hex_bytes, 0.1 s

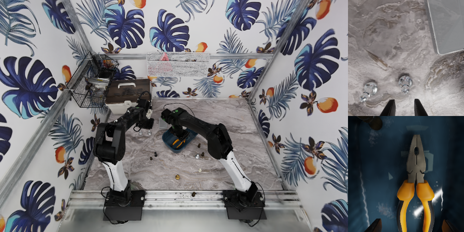R 32 806 485, 12 99 12, 70 0 -71, 65. L -175 787 552, 7 95 31, 98 -1 -20, 23. Camera 875, 0 78 63, 100 1 0

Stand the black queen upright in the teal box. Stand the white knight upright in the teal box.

80285477C81081576A4DC7B283D7A97E1820853BF6
